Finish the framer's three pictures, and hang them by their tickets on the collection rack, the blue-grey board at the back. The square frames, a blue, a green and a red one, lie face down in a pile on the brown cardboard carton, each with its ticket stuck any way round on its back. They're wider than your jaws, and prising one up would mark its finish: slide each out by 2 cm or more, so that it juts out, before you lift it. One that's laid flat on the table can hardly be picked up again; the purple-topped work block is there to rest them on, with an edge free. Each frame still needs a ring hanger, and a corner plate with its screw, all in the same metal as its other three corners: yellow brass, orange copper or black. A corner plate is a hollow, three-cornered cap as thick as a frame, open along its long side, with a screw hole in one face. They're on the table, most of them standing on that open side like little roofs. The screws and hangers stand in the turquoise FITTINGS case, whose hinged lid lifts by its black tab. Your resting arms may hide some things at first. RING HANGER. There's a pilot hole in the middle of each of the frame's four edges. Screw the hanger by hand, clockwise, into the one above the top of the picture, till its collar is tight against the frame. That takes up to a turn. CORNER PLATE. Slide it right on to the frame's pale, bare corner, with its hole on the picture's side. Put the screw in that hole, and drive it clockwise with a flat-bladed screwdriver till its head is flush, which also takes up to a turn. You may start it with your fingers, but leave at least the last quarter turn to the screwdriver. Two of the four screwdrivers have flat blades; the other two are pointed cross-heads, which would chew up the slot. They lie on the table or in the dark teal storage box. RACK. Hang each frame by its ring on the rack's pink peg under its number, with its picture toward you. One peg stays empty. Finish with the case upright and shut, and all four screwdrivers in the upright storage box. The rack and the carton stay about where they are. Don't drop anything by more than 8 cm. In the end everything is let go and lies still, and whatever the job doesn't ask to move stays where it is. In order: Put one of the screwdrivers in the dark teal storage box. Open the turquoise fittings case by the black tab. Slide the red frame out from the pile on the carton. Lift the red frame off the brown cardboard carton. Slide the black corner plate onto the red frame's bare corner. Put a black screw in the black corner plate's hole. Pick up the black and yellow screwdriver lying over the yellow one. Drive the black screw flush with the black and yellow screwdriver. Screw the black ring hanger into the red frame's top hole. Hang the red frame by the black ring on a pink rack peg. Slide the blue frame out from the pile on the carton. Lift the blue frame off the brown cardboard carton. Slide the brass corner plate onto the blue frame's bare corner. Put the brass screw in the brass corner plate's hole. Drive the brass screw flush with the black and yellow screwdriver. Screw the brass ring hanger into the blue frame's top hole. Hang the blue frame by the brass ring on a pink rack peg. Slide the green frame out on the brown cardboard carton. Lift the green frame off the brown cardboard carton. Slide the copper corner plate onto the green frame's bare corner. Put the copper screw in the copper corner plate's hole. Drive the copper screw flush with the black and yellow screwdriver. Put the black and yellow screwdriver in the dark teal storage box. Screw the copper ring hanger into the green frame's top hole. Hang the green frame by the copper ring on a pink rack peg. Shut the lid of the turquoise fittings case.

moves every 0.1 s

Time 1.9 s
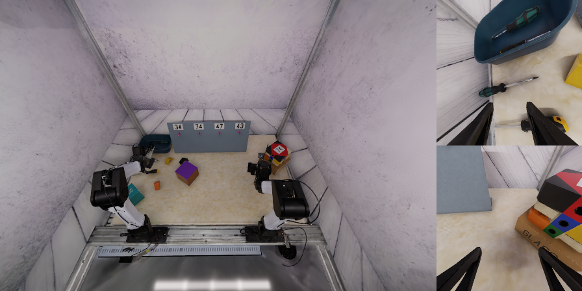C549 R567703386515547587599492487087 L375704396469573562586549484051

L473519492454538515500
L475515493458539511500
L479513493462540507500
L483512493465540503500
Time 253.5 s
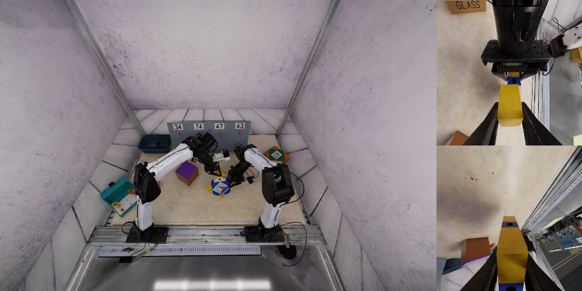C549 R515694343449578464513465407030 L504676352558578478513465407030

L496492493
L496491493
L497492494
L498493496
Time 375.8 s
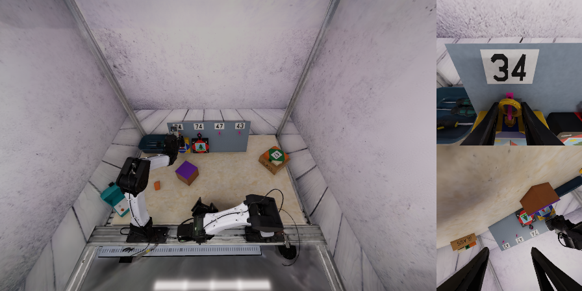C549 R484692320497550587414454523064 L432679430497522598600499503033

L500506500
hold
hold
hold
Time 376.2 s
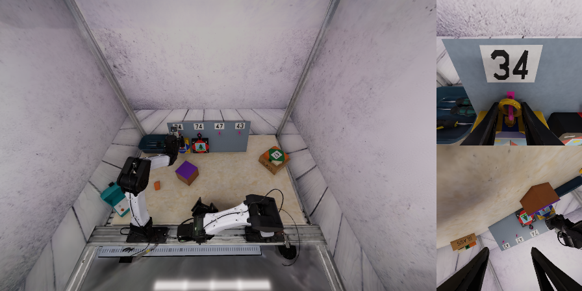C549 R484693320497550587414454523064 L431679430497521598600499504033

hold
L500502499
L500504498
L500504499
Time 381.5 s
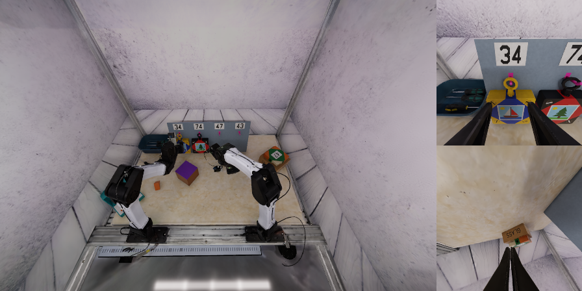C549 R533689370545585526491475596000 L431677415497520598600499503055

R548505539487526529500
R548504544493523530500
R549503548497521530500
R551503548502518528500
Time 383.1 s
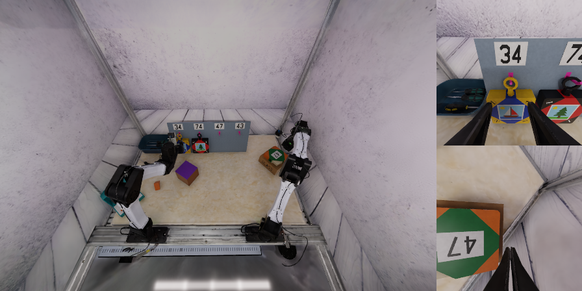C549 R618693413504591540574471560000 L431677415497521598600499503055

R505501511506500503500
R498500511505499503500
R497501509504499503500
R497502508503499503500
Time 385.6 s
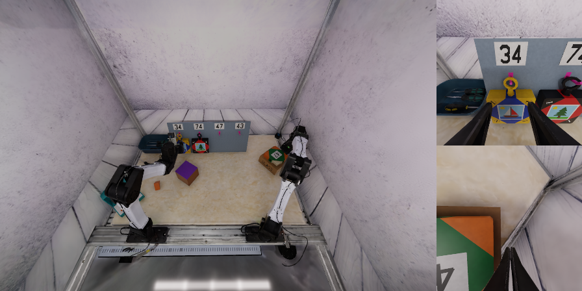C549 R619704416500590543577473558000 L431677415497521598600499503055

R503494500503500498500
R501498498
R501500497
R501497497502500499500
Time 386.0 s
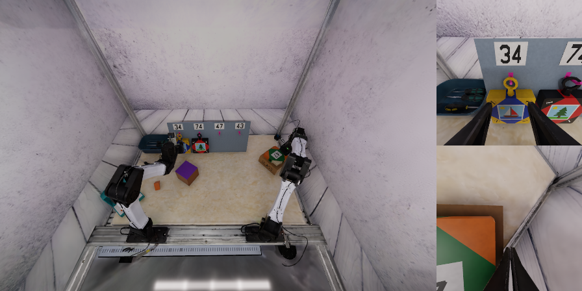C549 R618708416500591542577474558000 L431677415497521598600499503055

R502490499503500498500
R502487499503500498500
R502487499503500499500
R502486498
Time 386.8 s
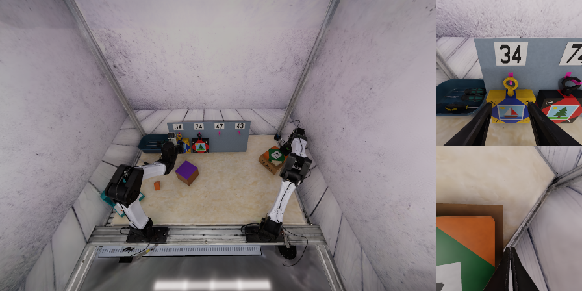C549 R618707416500590543577473557000 L431677415497521598600499503055

R502489500
R501495500
hold
hold
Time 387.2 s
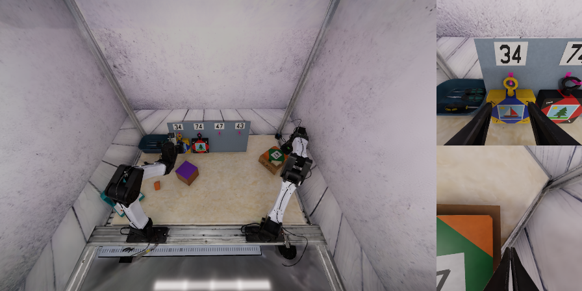C549 R619705416501590545577471557000 L431677415497521598600499503055

hold
R495500496
R489499493
R485498490500500499500
R484493492
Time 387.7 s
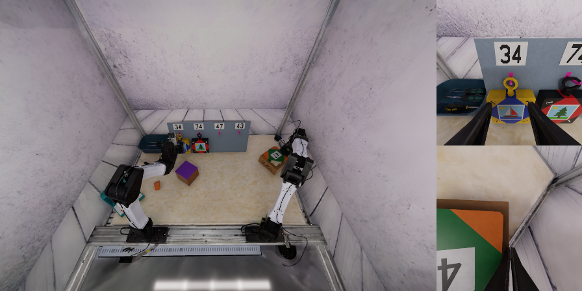C549 R617705412500590543577473557000 L431677415497521598600499503055

R482494492502501498500
R480495494
R478498493
R479499493
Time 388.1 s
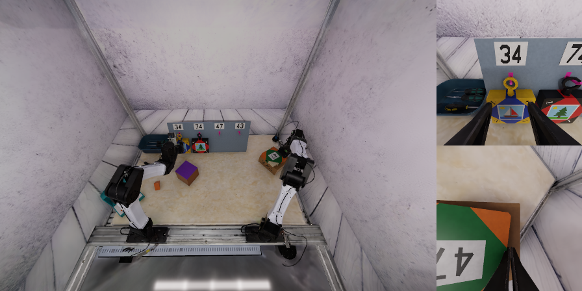C549 R611703408500589545577471557000 L431677415497521598600499503055

R479501490
R479502489499501499500
R485503493
R491504498
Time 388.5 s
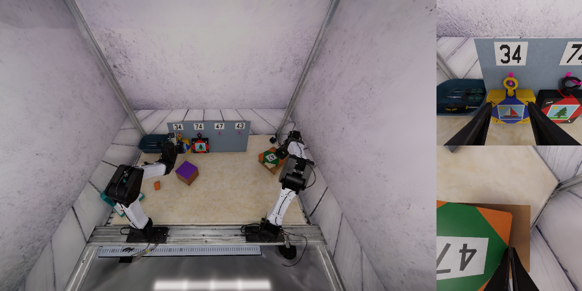C549 R606702405501589546577470557000 L431677415497521598600499503055

R496505501
R497505500
R497505500
R497505500
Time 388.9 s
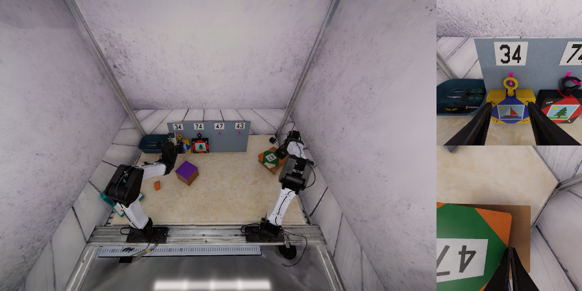C549 R606702405502589546577470556000 L431677415497521598600499503055

R497504500
R498504499
R498504499
R499503499
R499503499
R499503499
R499503499
R499503499
R499503499
R499503499
R499503499
R499503499
R500494499498500501500
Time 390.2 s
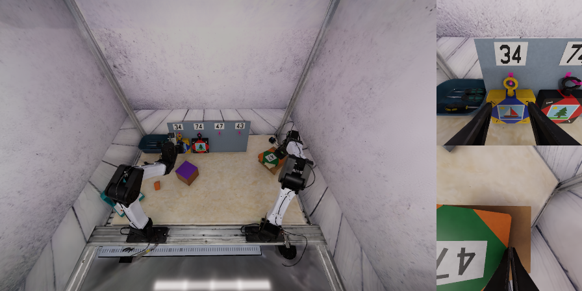C549 R605703405502589545577470556000 L431677415497521598600499503055

R500485498
R501476500498500501500
R503470502499500501500
R507467505501500499500
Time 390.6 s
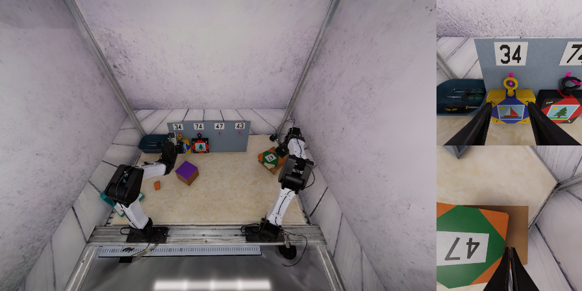C549 R605696404501590543578472557000 L431677415497521598600499503055

R510469506501501497500
R505472506503501490500
R501471507505502483500
R488467508510502475500
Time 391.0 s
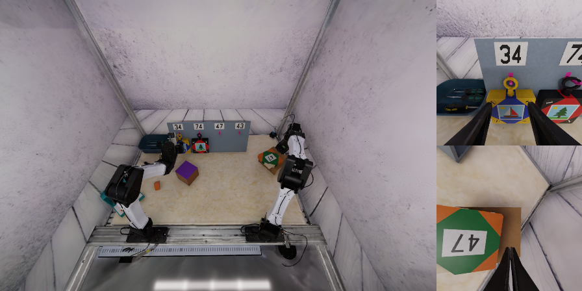C549 R604691405507591542575467558000 L431677415497521598600499503055

R481452511518502468500
R474440512528502465500
R474433515535503464500
R475441514539504468500
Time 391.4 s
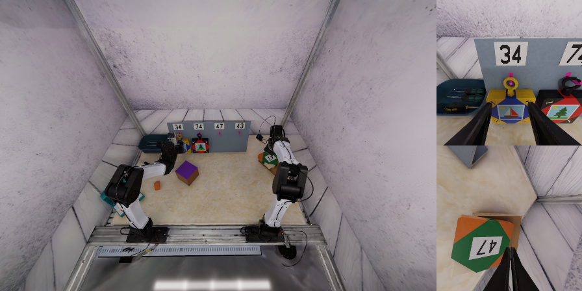C549 R588685404528579555557440556000 L431677415497521598600499503055

R476448514540505471500
R479455511540507475500
R481456510540507478500
R484457507540508480500
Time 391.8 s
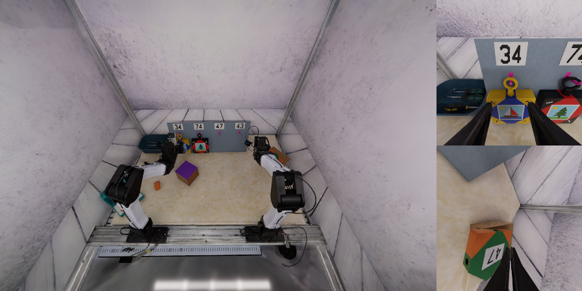C549 R575685402541556572539418541000 L431677415497521598600499503055

R486456503540509482500
R489460499538511484540
R491464495537512486540
R496474492533515487540
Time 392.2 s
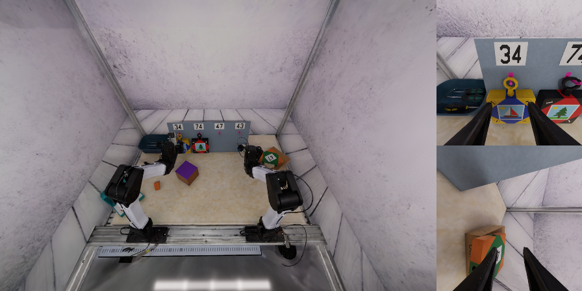C549 R567686400550530581524405520042 L431677415497521598600499503055

R499488487528518487525
R505503482521521487518
R511510478517524487505
R519515476513525489500
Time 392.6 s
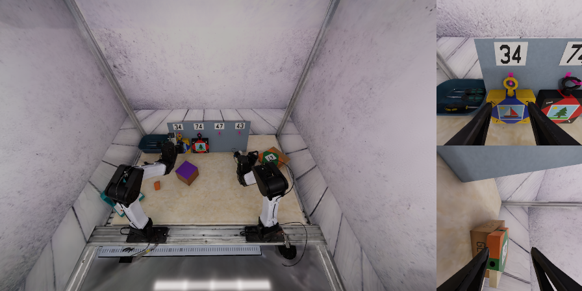C549 R564697396563514576509401511064 L431677415497521598600499503055

R525519475510525490500
R525514478508521493500
R522510482507517495500
R516497488508512498500
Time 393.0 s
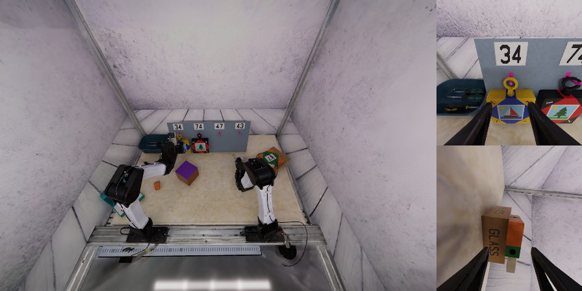C549 R569707390575508566500401513064 L431677415497521598600499503055

R512490492509509500500
R509487495509507501500
R508488496508506502500
R508490497507505502500
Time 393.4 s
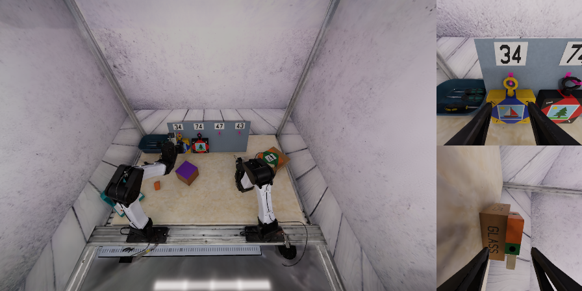C549 R570706389577506564499401511064 L431677415497521598600499503055

R507491497507505502500
R506491498507504502500
R504493499506503502500
R503495500504501501500
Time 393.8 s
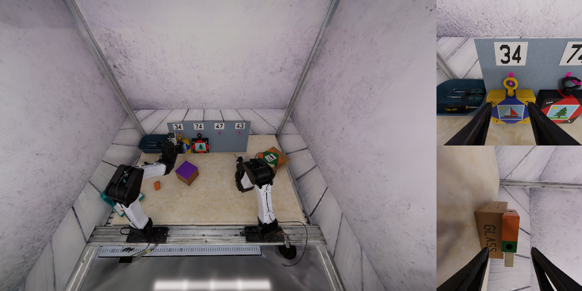C549 R571704389579504562500400506064 L431677415497521598600499503055

R502497501
hold
hold
hold
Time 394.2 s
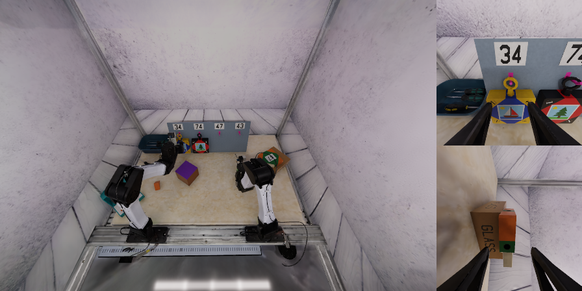C549 R571704389579503561501400504064 L431677415497521598600499503055

R499502501
R499502501
R499502501
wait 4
R505501508
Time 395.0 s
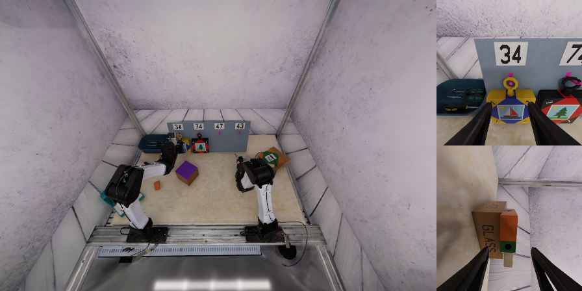C549 R571704389579503561501400504064 L431677415497521598600499503055

R511502514500501499500
R511501513
R511502512
R508501510
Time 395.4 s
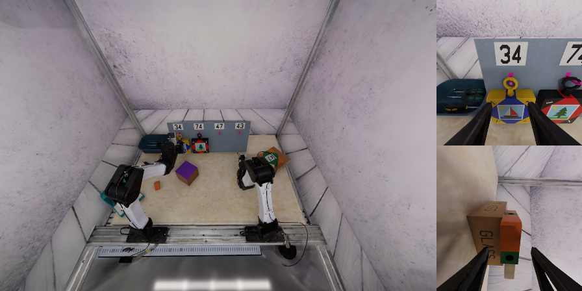C549 R575705393580503560500400505064 L431677415497521598600499503055

R508501512501500499500
R507500510
R506500509
R505499507
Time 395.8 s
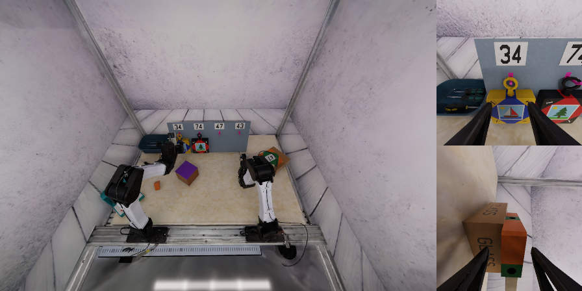C549 R578706396581502559499400505064 L431677415497521598600499503055

R506499507502500500500
R506500506
R506501506501501500500
R503500504
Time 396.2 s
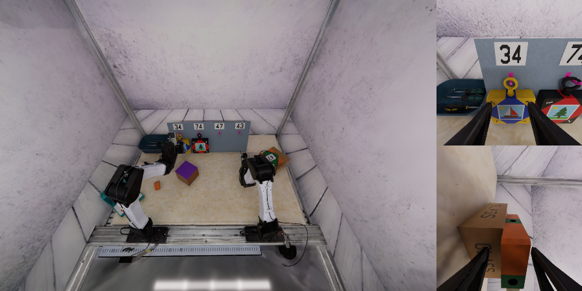C549 R580706397581501558499400504064 L431677415497521598600499503055

R501499502
hold
hold
hold
R500500500500500500460
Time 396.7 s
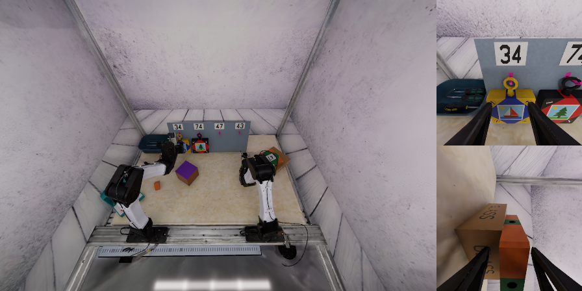C549 R580706398581501558499400503054 L431677415497521598600499503055

R500500500500500500460
R500500500500500500460
R500503499498500499471
R500502499499500499471
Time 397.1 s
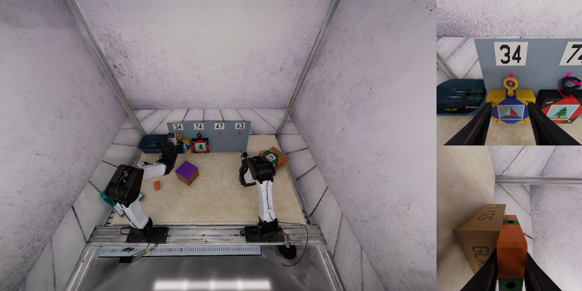C549 R580705398581501558499400502030 L431677415497521598600499503055

R500502499499500499471
R500502500
R500502500
R500502500
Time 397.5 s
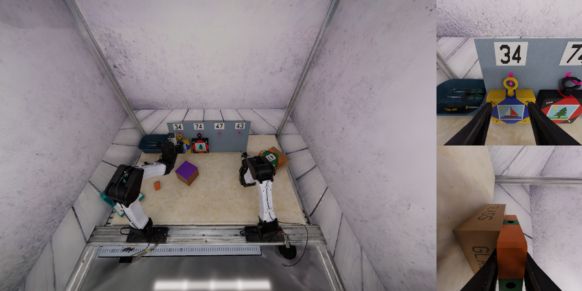C549 R580705398581500558499400502030 L431677415497521598600499503055

hold
hold
hold
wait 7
L490514491492499500495
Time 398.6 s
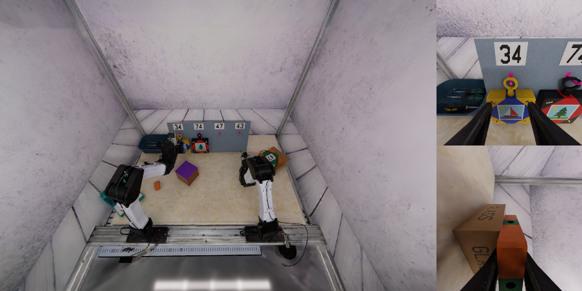C549 R580705398581500558499400502030 L431677415497521598600499503054

L479527481484498501495
L466544462472497501500
L454553445465495500500
L452555430462493498500
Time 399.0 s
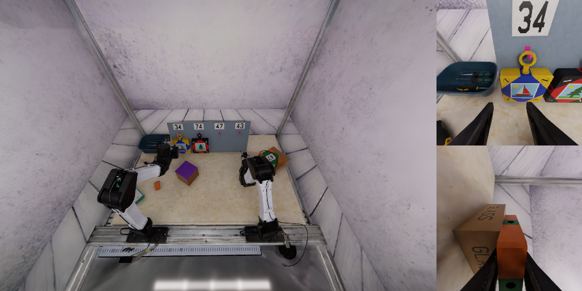C549 R580705398581500558499400502030 L421687406493543590600501507050

L457558420460493496500
L464559412459493495500
L468556408460492494500
L473548407463491493500
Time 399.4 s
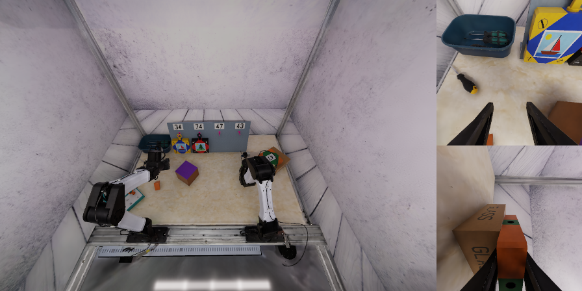C549 R580705398581500558499400502030 L408701384489571569599501515050

L476543406465490492500
L482535415470491492500
L487529423474491493500
L492521440481493494500
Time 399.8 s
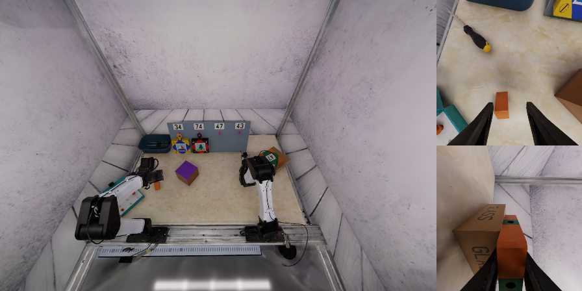C549 R580705398581500558499400502030 L402708363488587548597500524050

L495515453486494496500
L497511468491496497500
L499508478493498498500
L499507484495498499500
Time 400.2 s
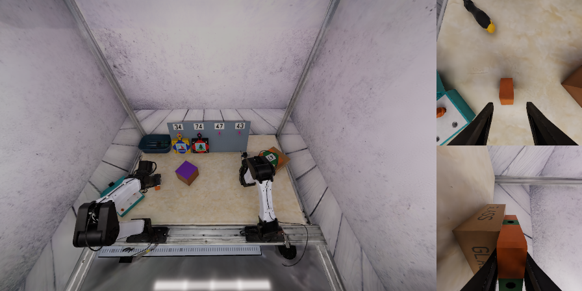C549 R580705398581500558499400502030 L401710356489590542596499527050

L499506486496499499500
L499505487496499499500
L499505487496499499500
L499505489497499500500
